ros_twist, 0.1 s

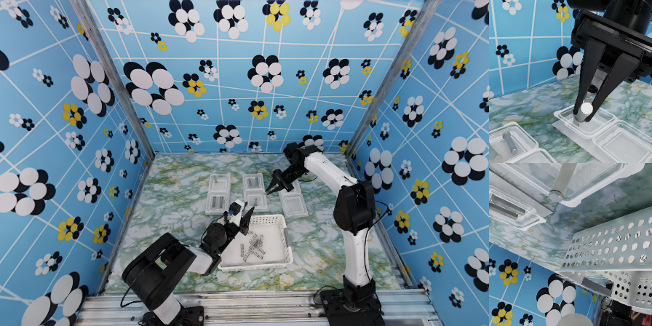R 387 -73 160, -16 71 -68, -81 -49 -32, 11. L 311 22 178, 73 -68 2, -68 -73 4, 31. Camera -74 84 878, 66 -7 -75, -10 -99 1

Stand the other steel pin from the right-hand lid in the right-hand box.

right_twist: {linear: {x: -0.006, y: 0.007, z: 0.003}, angular: {x: 0.07, y: 0.16, z: -0.10}}
right_gripper: {position: 0.000}
left_twist: {linear: {x: 0.027, y: -0.022, z: 0.009}, angular: {x: 0.00, y: 0.00, z: 0.00}}
left_gripper: {position: 0.031}
